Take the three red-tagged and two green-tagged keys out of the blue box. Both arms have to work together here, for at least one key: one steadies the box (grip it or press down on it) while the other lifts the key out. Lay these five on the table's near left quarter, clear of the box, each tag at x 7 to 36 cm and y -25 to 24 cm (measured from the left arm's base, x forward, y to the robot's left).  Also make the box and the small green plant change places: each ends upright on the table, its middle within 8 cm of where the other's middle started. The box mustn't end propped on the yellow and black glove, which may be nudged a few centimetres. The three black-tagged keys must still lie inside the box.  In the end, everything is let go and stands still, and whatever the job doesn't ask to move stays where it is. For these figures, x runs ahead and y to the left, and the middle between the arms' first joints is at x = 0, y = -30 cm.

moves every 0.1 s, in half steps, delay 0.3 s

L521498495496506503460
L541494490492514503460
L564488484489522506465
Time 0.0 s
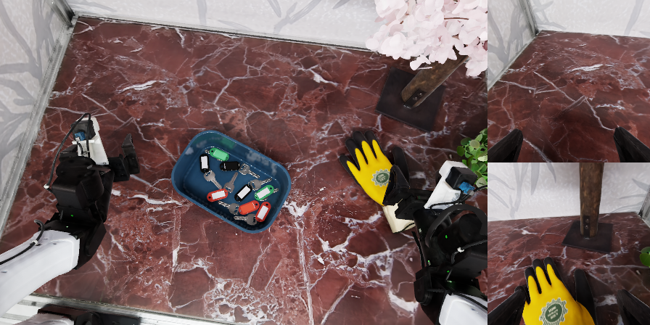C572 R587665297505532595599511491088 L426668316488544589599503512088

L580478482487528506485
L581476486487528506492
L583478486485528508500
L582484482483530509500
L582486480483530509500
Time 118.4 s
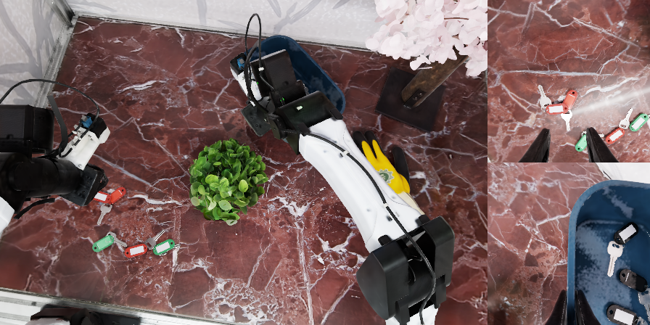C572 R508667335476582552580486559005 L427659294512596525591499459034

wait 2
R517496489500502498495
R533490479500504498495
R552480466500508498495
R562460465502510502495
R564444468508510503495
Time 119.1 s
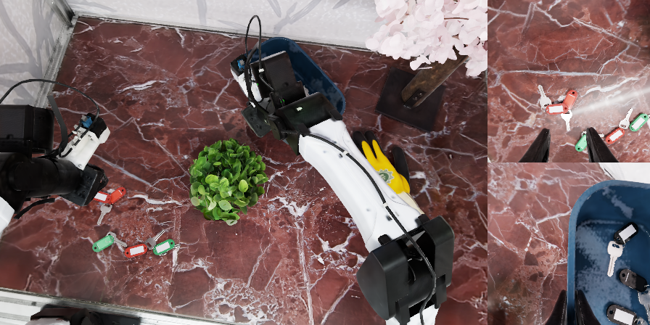C572 R509669334476583551580486559005 L427659294512596525591499459034

R562444471508510503495
R564452466508510503495
R565462462506510501495
R552476468502508500495
R554478470502510500495
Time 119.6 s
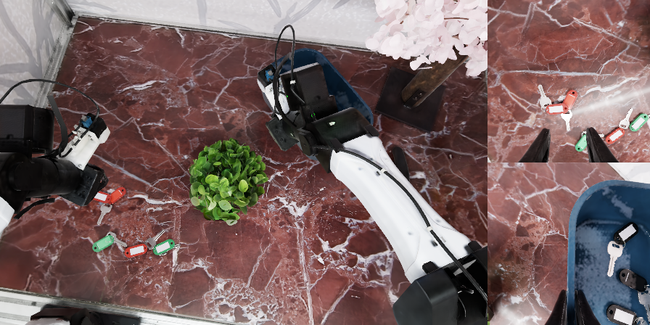C572 R522664325480583552583487554005 L427659294512596525591499459034

R558480467502510500495
R568484454500512500495
R574482455502514500495
R574482457504516499495
R573486457504518499495
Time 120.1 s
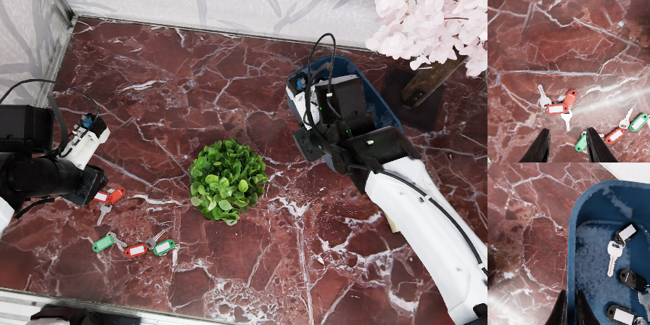C572 R534659318483583553587487548005 L427659294512596525591499459034

R554492468502514500495
R556496469502514500495
R560498467502516498495
R573502457500518498495
R558498467500514498495
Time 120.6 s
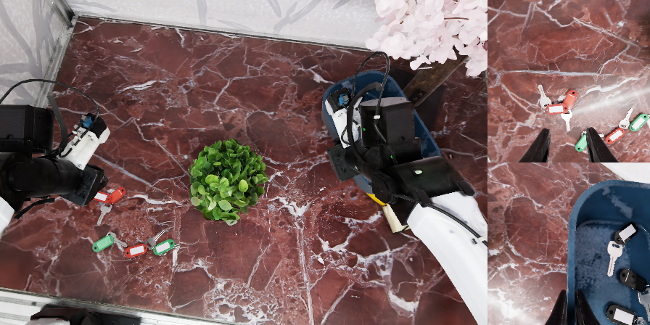C572 R548656308488582556591486539005 L427659294512596525591499459034

R561498473502514498495
R567502472500516498495
R578508464498518498495
R563506473498514500495
R562504479498514500495
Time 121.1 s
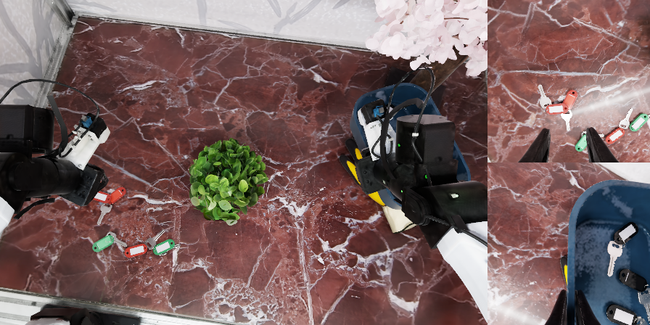C572 R561655302495581558595486529005 L427659294512596525591499459034

R564506484498514498495
R576510483496518499495
R562512485496514499495
R562510493496514499495
R564512499496514499495
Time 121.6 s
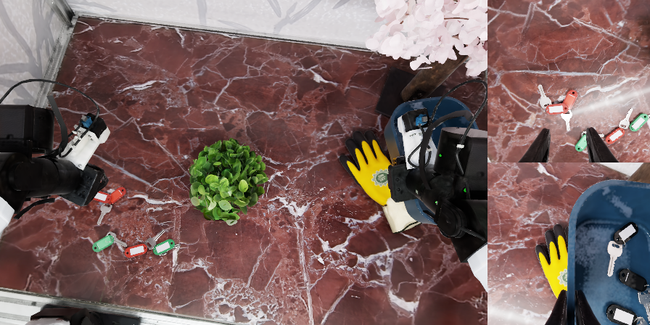C572 R576655298503581558598486514005 L427659294512596525591499459034

R577512503498516498495
R566512507498514498495
R561520519498512498495
R559526530498512498495
R562526537498512498495
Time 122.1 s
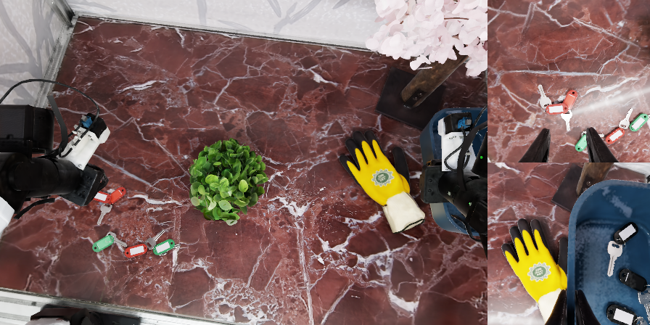C572 R592655295512581557599486500005 L427659294512596525591499459034

R553516533500510498495
R539516535502506498495
R529516534
R525520535502502498495
R525520531
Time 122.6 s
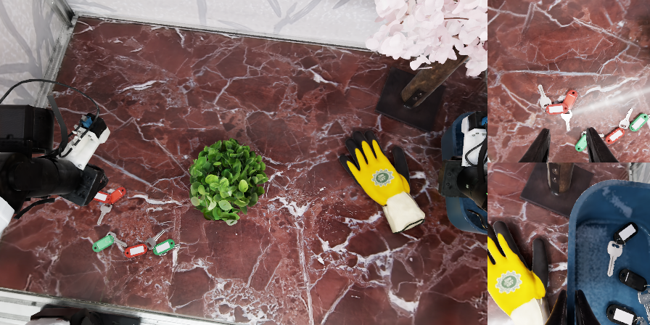C572 R603660298517583554599486490005 L427659294512596525591499459034

R520516529502502500495
R518512528
R516512528
R516514526500502498495
R516514526
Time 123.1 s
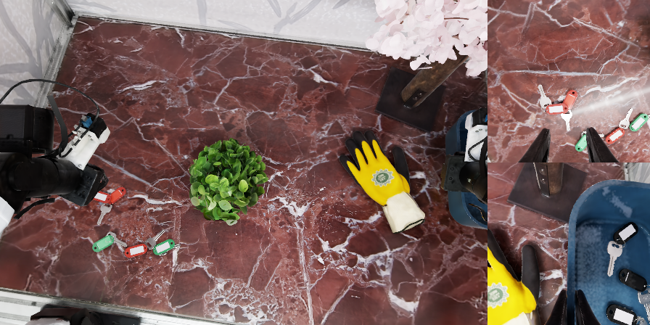C572 R607663301518582553598486487005 L427659294512596525591499459034

R514514524
R511510519
R508508515
R508506515
R506506515
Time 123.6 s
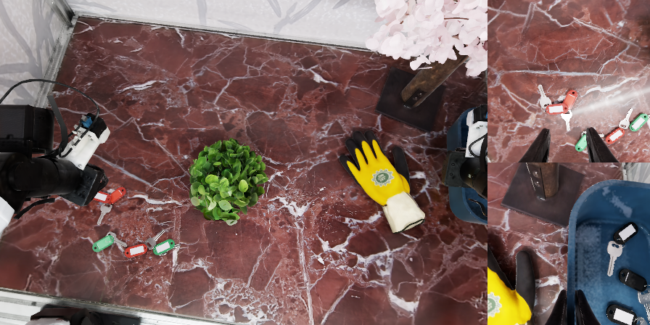C572 R608665303519582554598486487005 L427659294512596525591499459034

R506506513
R505506509
R503504504
R502502502
hold
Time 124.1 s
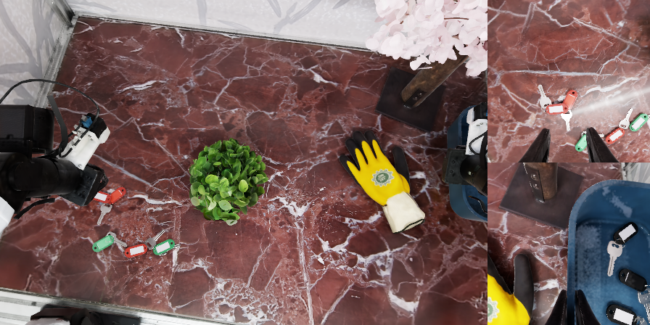C572 R609665304519582554598486486005 L427659294512596525591499459034

hold
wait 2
R500518500
R498534500
R498552498
R493570491
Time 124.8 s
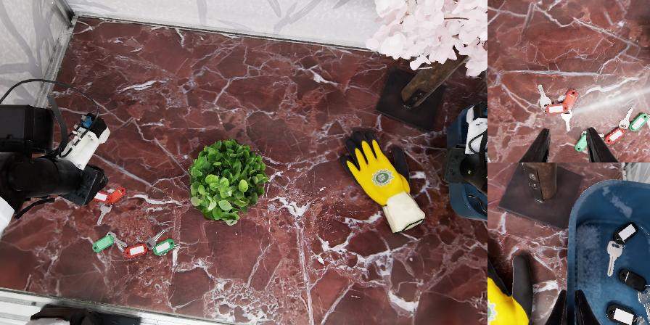C572 R609666305519582554598486486005 L427659294512596525591499459034

R492572487
R492564489
R493548493
R493538495
R493528493
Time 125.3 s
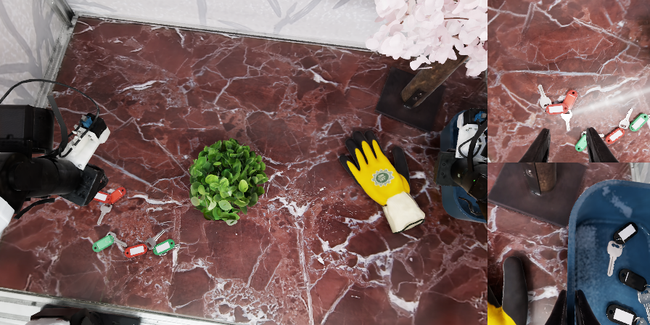C572 R610674305520582553598485486005 L427659294512596525591499459034

R493524491
R492520489498500502535
R490520487496500503535
R487524484494500503523
R485528478493500505500
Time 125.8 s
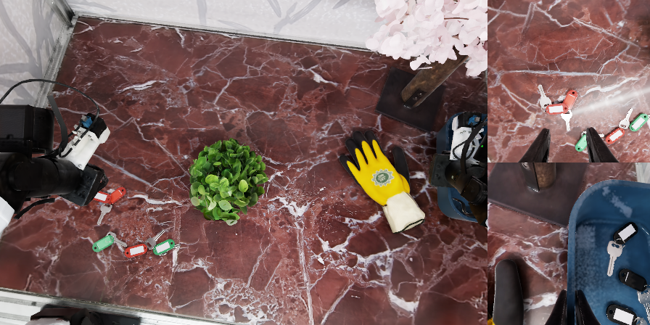C572 R610677306521581555598485486010 L427659294512596525591499459034

R485528478491500505500
R489518483493500505500
R491484491
R487458494
R481418493
